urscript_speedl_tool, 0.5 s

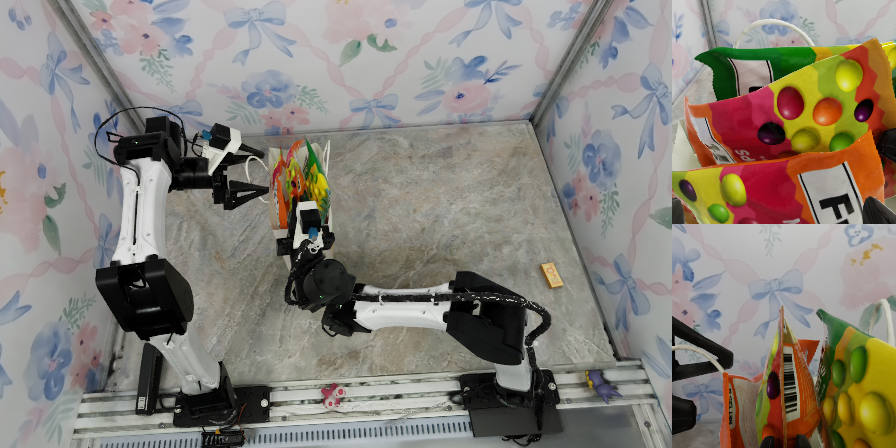R -87 658 410, -18 -18 97, 97 16 20, 11. L -163 645 474, 95 26 18, 19 -1 -98, 83. Camera 970, -2 87 49, 100 2 0

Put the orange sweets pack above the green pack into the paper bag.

speedl(in_tool([-0.003, 0.001, -0.003, -0.01, -0.03, 0.01]), a=5) # right
rq_move(231) # right
speedl(in_tool([0.000, 0.000, 0.000, 0.00, 0.00, 0.00]), a=5) # left
rq_move(33) # left
